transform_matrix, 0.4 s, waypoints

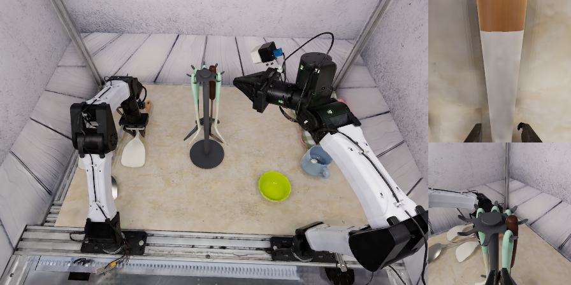R 321 -66 415, 49 86 -16, 87 -50 -2, 0. L 421 310 29, -13 0 -99, -1 -100 0, 32. Camera -142 -11 825, 56 1 -83, 3 -100 2
right matrix: 0.100 0.868 0.486 0.321 0.130 -0.495 0.859 -0.066 0.987 -0.023 -0.162 0.415; gripper: 0.000
left matrix: 0.991 -0.007 -0.132 0.421 -0.007 -1.000 -0.002 0.310 -0.132 0.003 -0.991 0.029; gripper: 0.032

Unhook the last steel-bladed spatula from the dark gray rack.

right matrix: 0.101 0.865 0.492 0.345 0.128 -0.501 0.856 -0.020 0.987 -0.023 -0.161 0.409
left matrix: 0.997 -0.063 -0.049 0.414 -0.064 -0.997 -0.030 0.294 -0.047 0.033 -0.998 0.104
